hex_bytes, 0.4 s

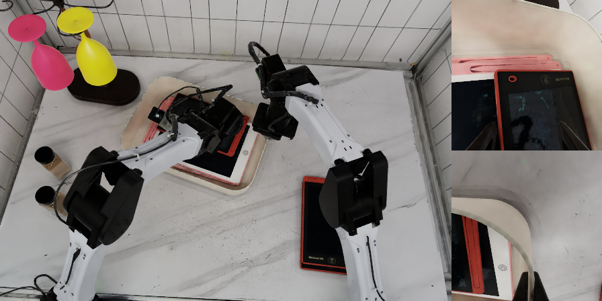R 123 803 424, -7 100 4, 94 8 -32, 3. L -107 816 452, -41 70 59, 46 -40 80, 60. Camera 877, 1 90 43, 100 -1 0

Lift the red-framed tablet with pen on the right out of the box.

8188047FE809810812FFF8508837846517995565BE
